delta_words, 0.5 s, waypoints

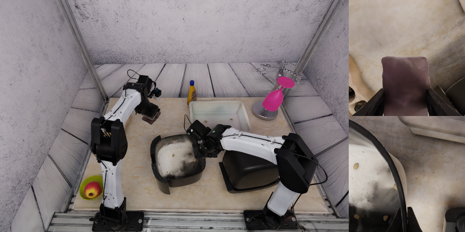R 102 777 440, -9 95 31, 98 3 19, 3. L -143 723 632, 11 95 28, 86 5 -50, 53. Camera 880, -2 76 65, 100 3 0

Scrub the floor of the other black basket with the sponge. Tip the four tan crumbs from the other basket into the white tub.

R left 26 up 87 away 21 tipaway 8 ccw 5 tipleft 8 close 3 L left 14 down 65 away 37 tipaway 1 cw 1 tipright 3 close 40
